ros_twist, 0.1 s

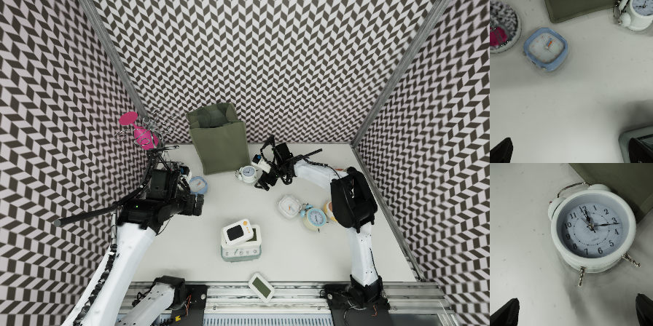R 457 -5 56, 22 58 -79, 89 -44 -8, 92. L 264 268 210, 55 -8 -83, -15 -99 0, 93. Camera -42 65 794, 63 1 -78, 0 -100 -1

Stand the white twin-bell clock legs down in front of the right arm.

right_twist: {linear: {x: -0.014, y: -0.009, z: -0.015}, angular: {x: -0.04, y: 0.08, z: -0.01}}
right_gripper: {position: 0.093}
left_twist: {linear: {x: 0.000, y: 0.000, z: 0.000}, angular: {x: 0.00, y: 0.00, z: 0.00}}
left_gripper: {position: 0.093}
